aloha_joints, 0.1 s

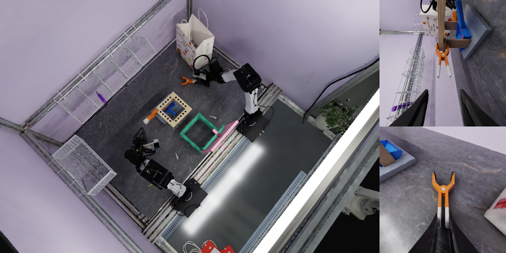R joints -11 112 50 13 -39 -35, 434 -278 17, 62 52 -59, 64 -77 -2, 17. L joints 8 114 43 59 63 100, 424 205 121, 55 -83 -9, -6 7 -100, 53. Camera -11 290 1498, 18 -20 -96, -74 -67 0
[0.131, 1.986, 0.752, 1.038, 1.103, 1.745, 0.59, -0.184, 1.963, 0.879, 0.222, -0.680, -0.614, 0.19]

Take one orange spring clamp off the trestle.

[0.131, 1.986, 0.752, 1.038, 1.103, 1.745, 0.59, -0.190, 1.968, 0.871, 0.254, -0.696, -0.619, 0.00]
